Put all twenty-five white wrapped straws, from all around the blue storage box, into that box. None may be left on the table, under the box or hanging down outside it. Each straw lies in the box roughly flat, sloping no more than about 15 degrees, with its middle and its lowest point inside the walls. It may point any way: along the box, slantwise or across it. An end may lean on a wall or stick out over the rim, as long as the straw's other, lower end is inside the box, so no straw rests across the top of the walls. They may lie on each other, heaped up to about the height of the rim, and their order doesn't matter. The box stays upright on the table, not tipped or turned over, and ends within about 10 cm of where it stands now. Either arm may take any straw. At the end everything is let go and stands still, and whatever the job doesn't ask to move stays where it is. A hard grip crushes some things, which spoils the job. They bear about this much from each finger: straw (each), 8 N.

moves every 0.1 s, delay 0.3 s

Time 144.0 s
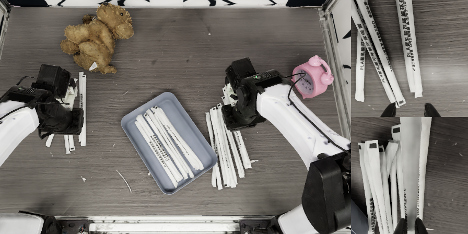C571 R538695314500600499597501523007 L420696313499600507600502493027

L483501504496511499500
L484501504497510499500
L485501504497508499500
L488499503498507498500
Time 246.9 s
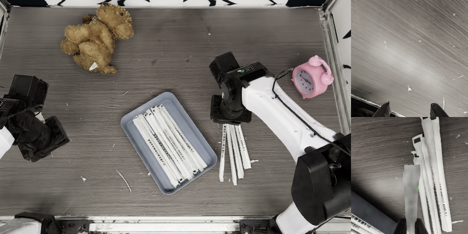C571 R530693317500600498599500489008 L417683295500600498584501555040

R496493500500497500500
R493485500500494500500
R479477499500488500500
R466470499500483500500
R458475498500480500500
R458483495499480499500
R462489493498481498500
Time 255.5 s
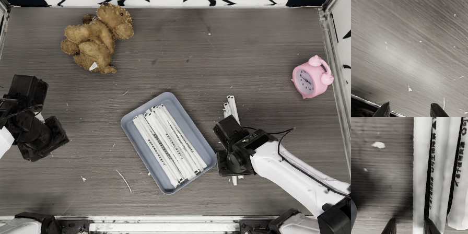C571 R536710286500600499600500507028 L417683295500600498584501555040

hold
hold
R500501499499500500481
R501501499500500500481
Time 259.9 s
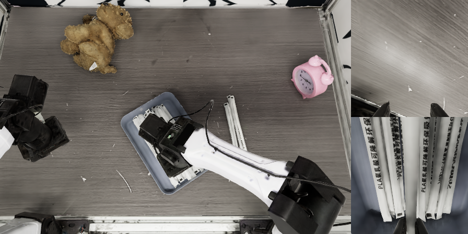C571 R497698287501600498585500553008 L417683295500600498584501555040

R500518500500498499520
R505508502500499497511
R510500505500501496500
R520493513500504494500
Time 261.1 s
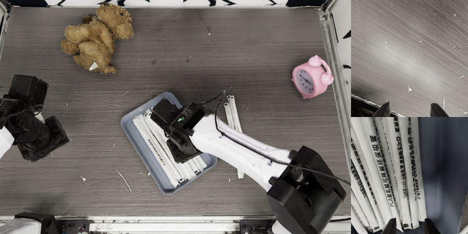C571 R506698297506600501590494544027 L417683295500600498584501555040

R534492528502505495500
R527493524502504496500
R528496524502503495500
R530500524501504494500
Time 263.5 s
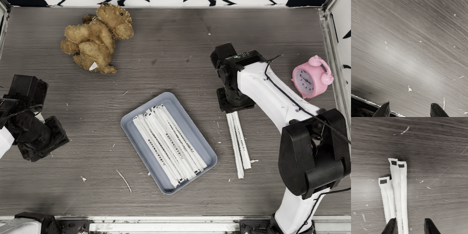C571 R542699330524597502596476515027 L417683295500600498584501555040

R504509504
R504508503
R503505502
R501502501
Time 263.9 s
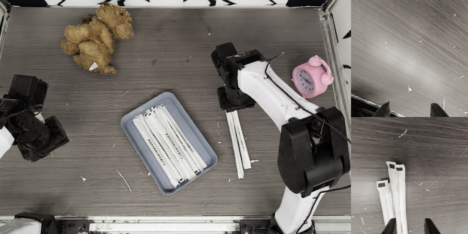C571 R543700331524597502596476515027 L417683295500600498584501555040

hold
hold
hold
hold
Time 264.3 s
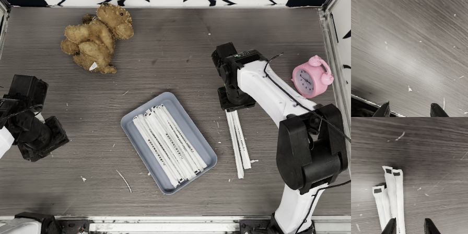C571 R543701331525597502596475515027 L417683295500600498584501555040

R500503500
R501506500
R501509501
R501510501
R501511501
R501512500
R502510498
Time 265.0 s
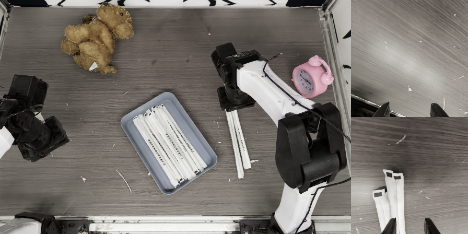C571 R543702332525597502596475515027 L417683295500600498584501555040

R502511497
R502511496
R502510495
R502509495
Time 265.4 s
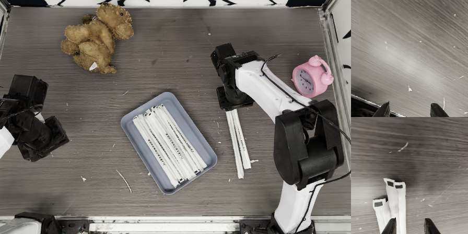C571 R543705333525597503596475515027 L417683295500600498584501555040

R502508495
R502509495
R502510495
R502510495
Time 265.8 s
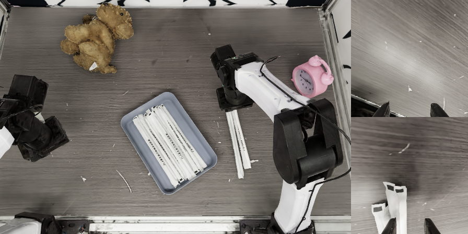C571 R543706334525597503596475515027 L417683295500600498584501555040

R502509495
R502509495
R502510494
R500500500500500500500
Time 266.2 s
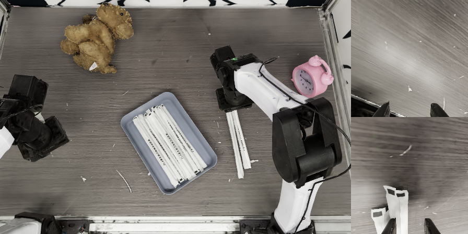C571 R543708334525597503596475515027 L417683295500600498584501555040

R500500500
R500499500
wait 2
R501500501
R503501501
R506503501
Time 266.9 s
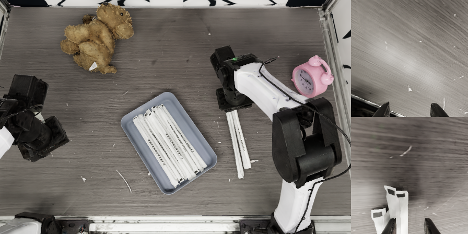C571 R543708334525597503596475515027 L417683295500600498584501555040

R509504501
R511505501
R513506500
R514506499
R515507498
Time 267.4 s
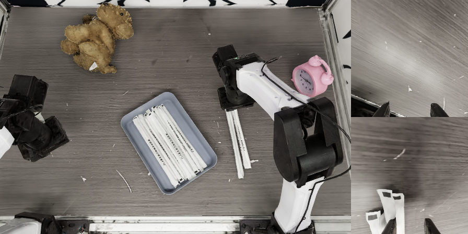C571 R545708335524597504596475515027 L417683295500600498584501555040

R518506497
R521505497
R521504496
R519503495
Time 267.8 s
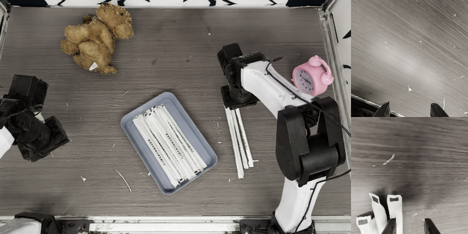C571 R547708336523597504596477516027 L417683295500600498584501555040

R515503494
R512502493
R510494492
R509486492
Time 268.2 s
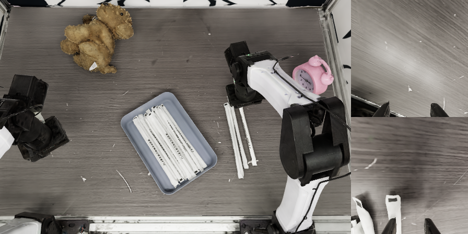C571 R550708337522597504596477515027 L417683295500600498584501555040

R502478491498500505500
R494472489497500513500
R486465491498500521500
R480461492498500526500
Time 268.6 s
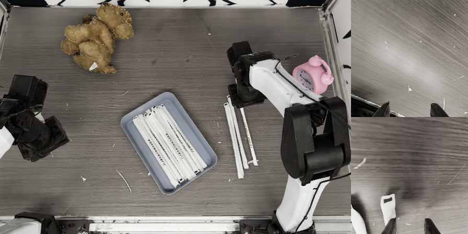C571 R552708336524597503596476515027 L417683295500600498584501555040

R481469492499499520500
R484480492499498514500
R488489492499498508500
R491493494500499506500
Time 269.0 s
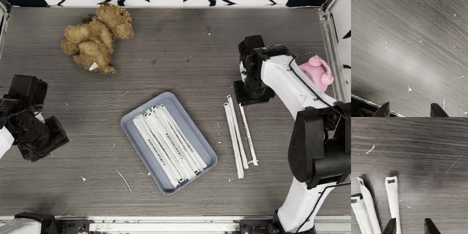C571 R551702335509600500599491514027 L417683295500600498584501555040

R500500500500500500500
R500500500
hold
R498499500
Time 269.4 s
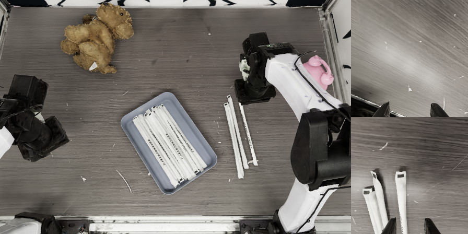C571 R550700335503600498599497515027 L417683295500600498584501555040

R498499500
R497499499
R497499500
R498499500
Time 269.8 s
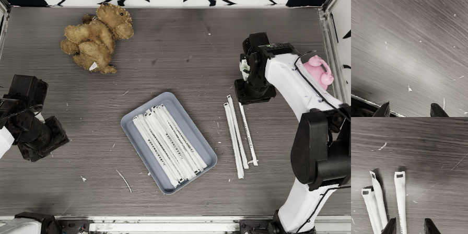C571 R550700335504600499599496515027 L417683295500600498584501555040

hold
R498501493500500502500
R498502487
R498505476499499503500
R497503468500499503500
R496505468503499505500
R494510470504499505500
R494511483505499505500
R494508494505499504500
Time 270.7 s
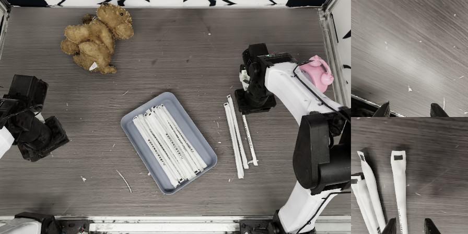C571 R551704326503600494599498515027 L417683295500600498584501555040

R494503504505499503500
R495502504505499502500
R496503501503500502500
R497506498
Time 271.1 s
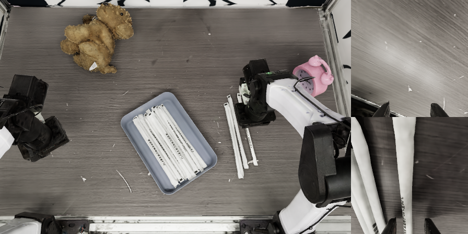C571 R550709320501600494599500515027 L417683295500600498584501555040

R497505497
R497505496
R498504495
R498504494
